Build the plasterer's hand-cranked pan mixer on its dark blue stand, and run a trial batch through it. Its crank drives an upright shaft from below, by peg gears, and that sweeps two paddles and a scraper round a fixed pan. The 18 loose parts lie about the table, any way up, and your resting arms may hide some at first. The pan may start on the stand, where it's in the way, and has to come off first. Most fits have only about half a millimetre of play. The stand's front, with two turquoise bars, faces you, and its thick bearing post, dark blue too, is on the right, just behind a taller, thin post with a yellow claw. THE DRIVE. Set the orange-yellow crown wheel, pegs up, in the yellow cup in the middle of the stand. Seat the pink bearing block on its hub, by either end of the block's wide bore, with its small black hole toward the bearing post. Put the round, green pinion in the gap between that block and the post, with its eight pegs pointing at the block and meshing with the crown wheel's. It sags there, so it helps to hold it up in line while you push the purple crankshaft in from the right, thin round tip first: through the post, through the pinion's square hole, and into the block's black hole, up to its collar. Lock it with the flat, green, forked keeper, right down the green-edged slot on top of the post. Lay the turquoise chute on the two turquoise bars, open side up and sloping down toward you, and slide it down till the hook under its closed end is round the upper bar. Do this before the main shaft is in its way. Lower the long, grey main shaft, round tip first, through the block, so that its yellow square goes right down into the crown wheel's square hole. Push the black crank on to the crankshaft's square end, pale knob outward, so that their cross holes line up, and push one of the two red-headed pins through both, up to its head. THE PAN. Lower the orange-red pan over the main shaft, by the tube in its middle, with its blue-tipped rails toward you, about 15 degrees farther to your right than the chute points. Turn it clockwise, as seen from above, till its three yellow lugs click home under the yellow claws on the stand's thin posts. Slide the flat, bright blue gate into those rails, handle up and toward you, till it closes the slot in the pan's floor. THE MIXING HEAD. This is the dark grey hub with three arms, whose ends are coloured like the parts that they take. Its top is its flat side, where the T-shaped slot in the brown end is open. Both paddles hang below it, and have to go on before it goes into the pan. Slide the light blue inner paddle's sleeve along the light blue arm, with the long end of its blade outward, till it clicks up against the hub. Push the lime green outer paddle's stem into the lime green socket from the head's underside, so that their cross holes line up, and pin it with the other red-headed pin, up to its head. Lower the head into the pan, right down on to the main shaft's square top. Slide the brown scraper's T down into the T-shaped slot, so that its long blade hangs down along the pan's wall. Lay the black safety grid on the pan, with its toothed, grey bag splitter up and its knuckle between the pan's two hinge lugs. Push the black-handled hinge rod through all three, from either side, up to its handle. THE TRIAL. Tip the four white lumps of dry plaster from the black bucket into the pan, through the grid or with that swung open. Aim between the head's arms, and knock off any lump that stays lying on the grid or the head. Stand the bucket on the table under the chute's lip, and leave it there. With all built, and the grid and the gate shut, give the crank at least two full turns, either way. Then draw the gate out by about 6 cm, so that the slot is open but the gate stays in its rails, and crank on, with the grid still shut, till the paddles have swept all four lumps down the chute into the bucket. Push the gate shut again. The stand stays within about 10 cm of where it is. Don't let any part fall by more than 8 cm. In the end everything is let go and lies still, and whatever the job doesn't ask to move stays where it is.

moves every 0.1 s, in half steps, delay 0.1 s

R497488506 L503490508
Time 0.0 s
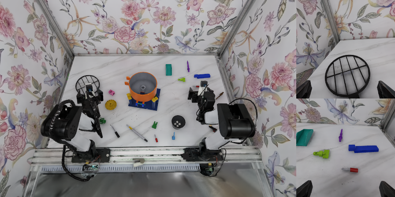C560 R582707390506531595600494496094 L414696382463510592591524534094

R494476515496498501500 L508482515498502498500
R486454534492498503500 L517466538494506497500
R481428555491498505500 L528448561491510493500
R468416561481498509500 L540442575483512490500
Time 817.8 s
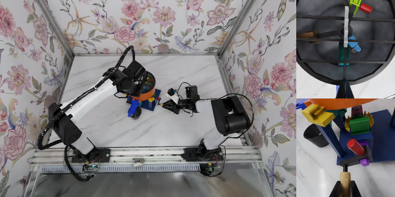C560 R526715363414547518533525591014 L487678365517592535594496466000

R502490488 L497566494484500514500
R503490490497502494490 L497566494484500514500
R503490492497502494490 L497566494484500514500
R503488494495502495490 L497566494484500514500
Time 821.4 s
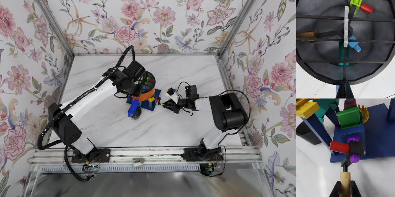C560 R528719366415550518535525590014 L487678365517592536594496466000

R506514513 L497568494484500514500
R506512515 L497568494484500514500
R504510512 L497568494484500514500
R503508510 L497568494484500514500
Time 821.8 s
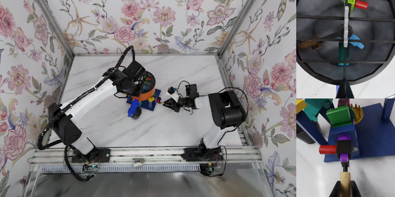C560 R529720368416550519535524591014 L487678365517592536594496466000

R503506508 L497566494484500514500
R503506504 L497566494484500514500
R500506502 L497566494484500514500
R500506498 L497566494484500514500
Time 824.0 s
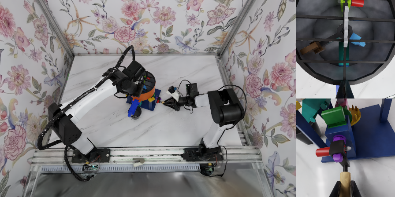C560 R529720370414548518533525591014 L487678365517592536594496466000

L497566494484500514500
L497566494484500514500
R500502500500502498517 L497554496484500514500
R500502498498502498517 L497542496484500514500
R500502498498502498514 L499532490484500514500
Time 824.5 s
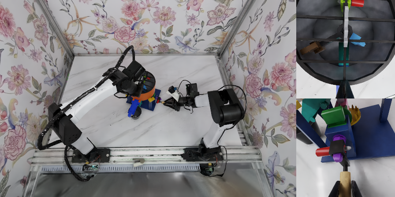C560 R529720370415549518534525591022 L487678365517592535594496466000

R498496502 L500520486484500514500
R512486498 L497514478485500512500
R524480495 L494510473487500512500
R527474492502498502500 L492506471489500510500
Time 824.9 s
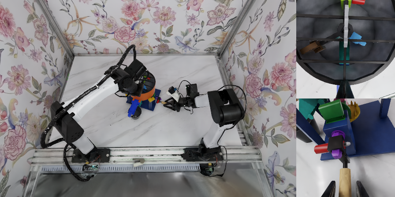C560 R530721369415550518535526590029 L487678365514593533594497466000

R526468495506496503500 L495504478493500507500
R517468492507494505500 L498500488
R513468492505492505500 L501498494
R511466494505492505500 L503498494
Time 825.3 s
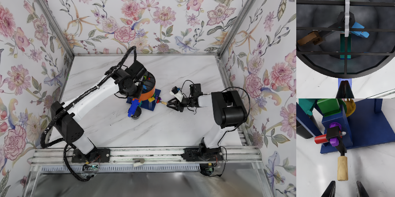C560 R535721368417552519537527589029 L485679362511595529594500466000

R510464497507492507500 L503498494
R510460501509494507500 L503498496
R508460501509494507500 L504498497
R504464501509494507500 L502496500
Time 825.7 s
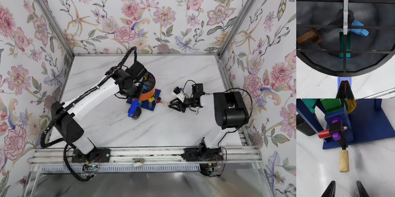C560 R538720367417553518537527589029 L485680361511595529594500466000

R499466504509494509500 L502496502
R497468504509494509500 L503498504
R495468507509494509500
R495470507509494509500
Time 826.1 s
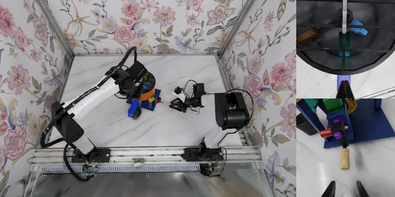C560 R538719367417553518536527589029 L485679361511595528594499466000

R495470507509494509500
R497474506507496507500
R497480504504498503500
R498490500
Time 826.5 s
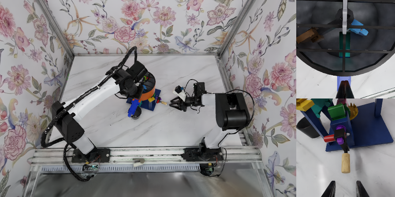C560 R538716368415550518534525591029 L485679361510595528594500466000

hold
hold
hold
hold
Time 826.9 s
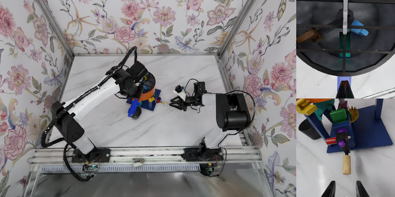C560 R538715368415549518533525591029 L485679361510595529594500466000

R497488496496500497500 L496494482504500499530
R497474490493498495500 L489492463508500501530
R469456466481498480500 L483496430528502500519
R444448441470498468500 L473498405548502498500
R419454404460500455500 L469504403567500487500
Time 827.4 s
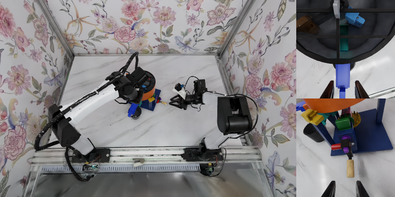C560 R535709366416552515532526591029 L485681353509594534593505463029

R419466388454510445500 L470510425581496475500
R438480381458524441500 L470526458580490463500
R455486387464534442500 L475532477577486454500
R480488408475540449500 L482530500562482451500
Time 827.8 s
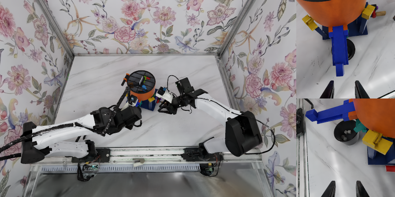C560 R518698346427569500530532590029 L479687335519577561590512457029

R493488430486544457500 L489526511550482453500
R505492459494542467500 L498514518535484461500
R507494477499536476500 L501512520524488471500
R508498503502530484500 L504498518517490478500
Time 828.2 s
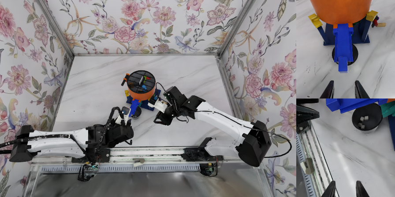C560 R514694330441581501544532584029 L476695334527558577592506462029

R508502515503524490500 L502496512512494484500
R505502520505518493500 L499494508509494491500
R502498518505512495500 L495498507505496495500
R500498518508508497500 L493502505
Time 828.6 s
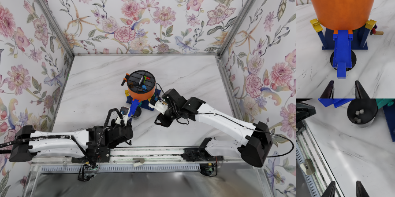C560 R515694329445584504553531579029 L477694336529552580594501465029

R498496516508506497500 L493504505
R498496514506506499500 L492504503
R495496511506504499500 L494504503
R497500506
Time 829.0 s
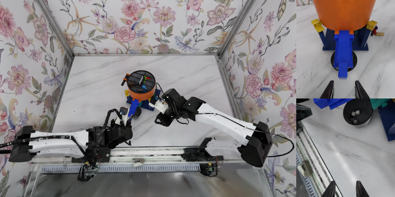C560 R515694331447584507555528578029 L477694336529551581594501466029

R495498505
R495498505
R496498503
hold
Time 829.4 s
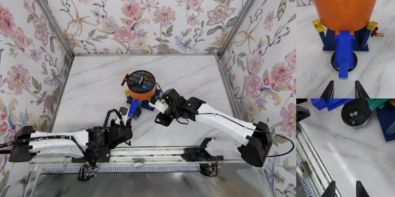C560 R515694331447584509556527578029 L477694336529551581594500466029

hold
hold
hold
L499506496500500500470
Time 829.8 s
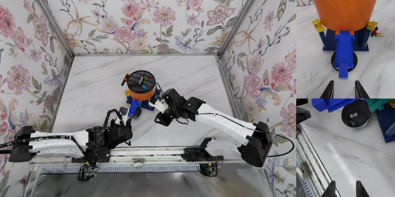C560 R515694331447584509556527578029 L477694336529551581594500466029

L499512494500502500470
L497516494500500500489
L497516496
L505506507
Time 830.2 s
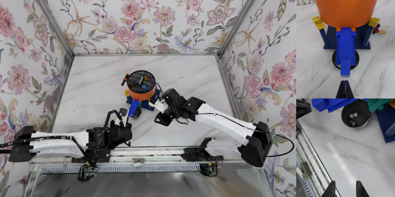C560 R515694331447584509556527578029 L476696336529551581594502466000

L511502519
L516498526
L520500528
L525504525498508500500
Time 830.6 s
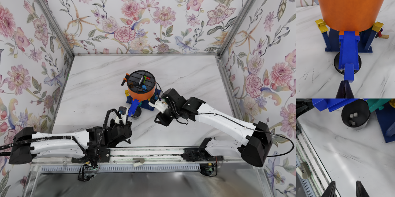C560 R515694331447584509556527578029 L475696339527549583595500469000

L527504525498510500500
L530502526498510498500
L530500526497510496500
L528498516497510496500
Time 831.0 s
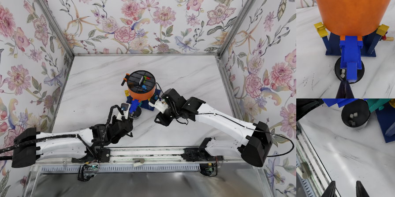C560 R515694331447584509556527578029 L476697344525550583595502470000

L528496512497510496500
L530496512497510496500
L528494514497510494500
L528492510497508494500
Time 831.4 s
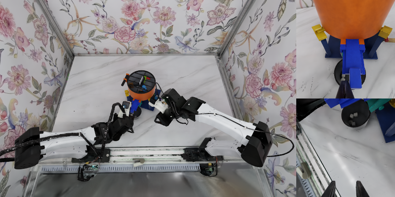C560 R515694331447584509556527578029 L477698347525550583595504469000

L530488512499510492500
L530488514499508494500
L532486516499508492500
L532484512499508492500
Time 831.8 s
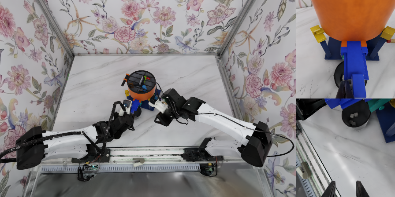C560 R515694331447584509556527578029 L478699349525551582595504469000

L531480506499510490500
L531480504499510490500
L531480504499508490500
L531480502499508490500
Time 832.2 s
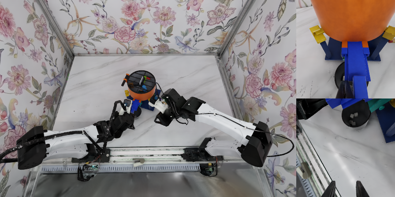C560 R515694331447584509556527578029 L478699350524551582595505469000

L531480502499508490500
L529480502499508490500
L524482501499508492500
L510490501
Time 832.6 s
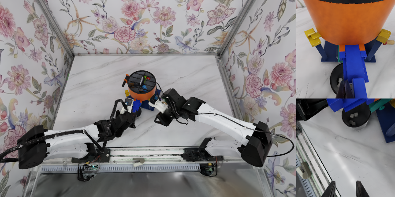C560 R515694331447584509556527578029 L481697350528551581594501466000

hold
L496504501
L496502501
L496502501
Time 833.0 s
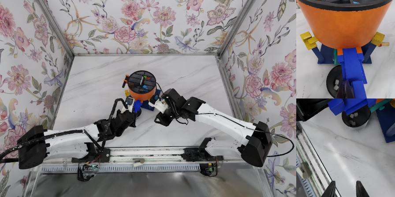C560 R515694331447584509556527578029 L482697350530551581594500465000

L496502501
L496502501
L496502501
L496502501
L496502501
L496502501
L496502501
L496502501
L496502501
L496502499
L498502498
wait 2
L492494487
L486486474
L481480464
L481480462
L482488474498494502500
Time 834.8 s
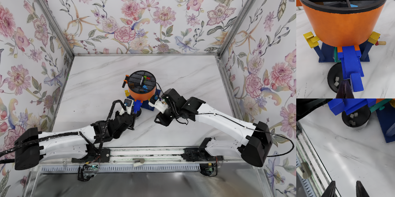C560 R515694331447584509556527578029 L481694346532550581593500463000

L494496483498488502532
L503500490498482502532
L511502490500480500521
L505500495500482500500
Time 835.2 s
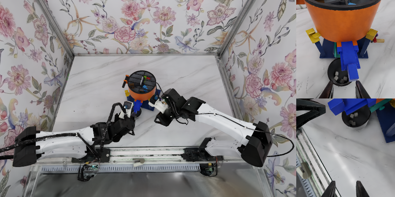C560 R515694331447584509556527578029 L481694343529551581594501466031

L502498498502482498500
L504496497502482498500
L507498495500482500500
L505500495500484500500
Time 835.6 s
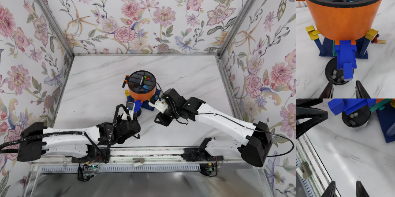C560 R515694331447584509556527578029 L483694342524551583596501472031

L498498498502488500500
L492500499502490502500
L492498501502494502500
L494500501
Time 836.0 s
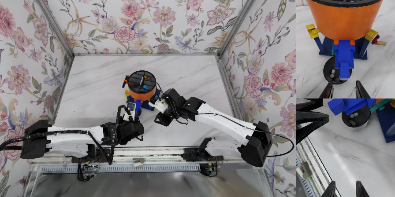C560 R515694331447584509556527578029 L484694342521551584597499476031

L496498501
L496498501
hold
hold
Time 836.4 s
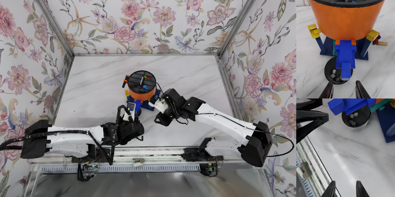C560 R515694331447584509556527578029 L484694342520550584597500477031

hold
hold
hold
L505506507
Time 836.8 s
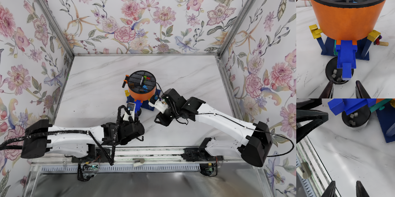C560 R515694331447584509556527578029 L483694342519550584598501478031

L510512515
L511516523
L512516529
L512516527
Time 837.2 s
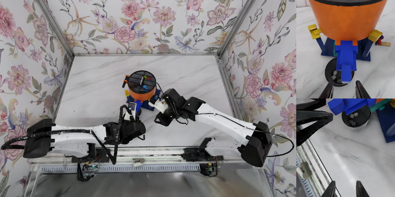C560 R515694331447584509556527578029 L484695343517550585598502479031

L513520522498506498500
L512522513496508501500
L508522503496508501500
L506520499496508501500
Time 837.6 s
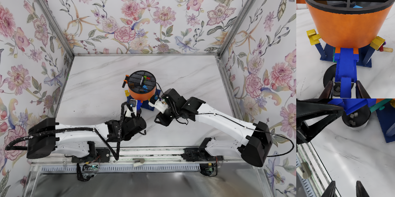C560 R515694331447584509556527578029 L485695348516549586598501480031

L502520498496506501500
L501520496494506501500
L499522496494506501500
L500518498496506501500
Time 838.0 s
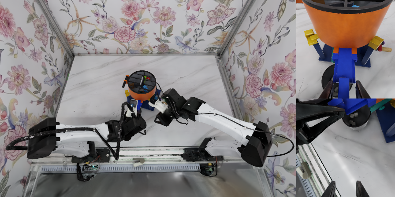C560 R515694331447584509556527578029 L486696347518549585598501479031

L500510498
hold
L504496499
L500496502
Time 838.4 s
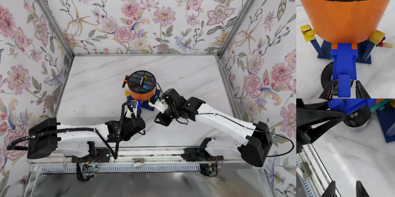C560 R515694331447584509556527578029 L486698347519551584597502477031

L500496500
hold
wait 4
L498498500500498500495
L498498500500498500495
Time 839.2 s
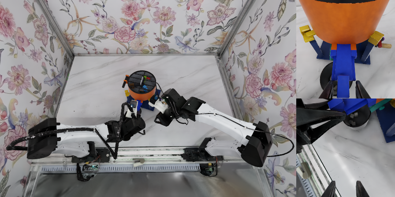C560 R515694331447584509556527578029 L486698347520550584597501477031

L498498500500498500495
L498500500500498502495
L498500500500498502495
L498498502500498502495
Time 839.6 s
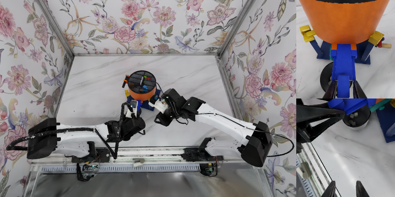C560 R515694331447584509556527578029 L486698347520551584597501477024

L498498502500498500495
L500496502500500500495
L502496502502500500495
L502496502502500500495
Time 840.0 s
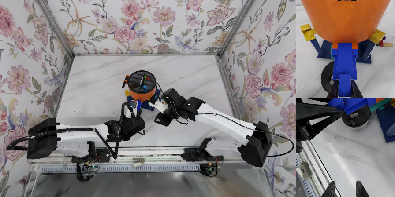C560 R515694331447584509556527578029 L485698347519551584597501477017

L502496502502500500495
L502496502502500500495
L502496502502500500495
L502496502502500500495
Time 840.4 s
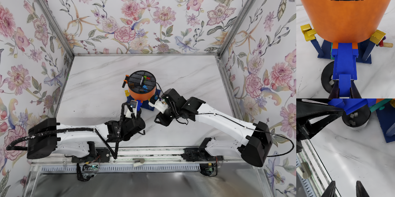C560 R515694331447584509556527578029 L485698347519551584597502477014

L502496502502500498508
L502496502
L502496502
L502496502
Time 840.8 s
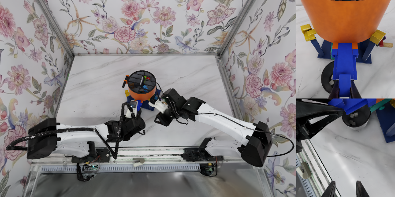C560 R515694331447584509556527578029 L485698347519551584597502477014

L502496502
L502496502
L502496502
L502496502
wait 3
L498498500500502500500
L494498503500506500500
L490498503500508498500
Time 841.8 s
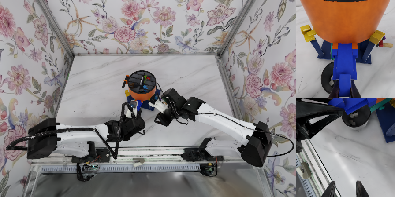C560 R515694331447584509556527578029 L485698347519551584597502477014

L488500502500510498500
L488502502500512498500
L488502502500512498500
L488502502498512500500
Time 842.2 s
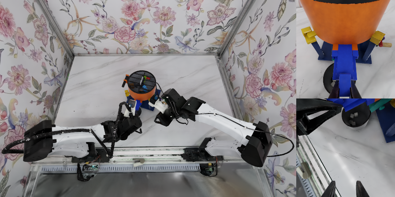C560 R515694331447584509556527578029 L484698348523550583596501473014

L488502502498512502500
L490502501498512500500
L490502501500514500500
L490502501500514500500
